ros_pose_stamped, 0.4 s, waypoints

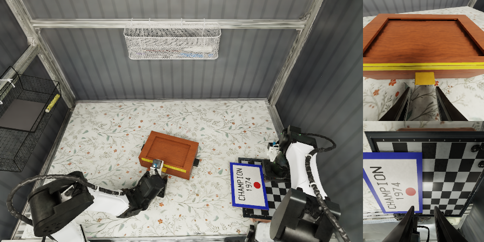R 204 -390 128, -1 0 -100, -12 -99 0, 40. L 269 38 33, 78 -28 -56, -33 -95 2, 50. Camera -122 -49 882, 63 -1 -77, -2 -100 0
right_pose: {position: {x: 0.2043, y: -0.3897, z: 0.1276}, orientation: {x: -0.998, y: 0.059, z: 0.007, w: 0.001}}
right_gripper: {position: 0.0398}
left_pose: {position: {x: 0.2689, y: 0.0375, z: 0.0332}, orientation: {x: 0.873, y: -0.142, z: 0.460, w: 0.084}}
left_gripper: {position: 0.0496}

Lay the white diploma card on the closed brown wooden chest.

right_pose: {position: {x: 0.2090, y: -0.3748, z: 0.1389}, orientation: {x: -0.993, y: 0.092, z: 0.003, w: 0.069}}
right_gripper: {position: 0.0400}
left_pose: {position: {x: 0.2603, y: 0.0382, z: 0.0647}, orientation: {x: 0.858, y: -0.137, z: 0.488, w: 0.083}}
left_gripper: {position: 0.0504}
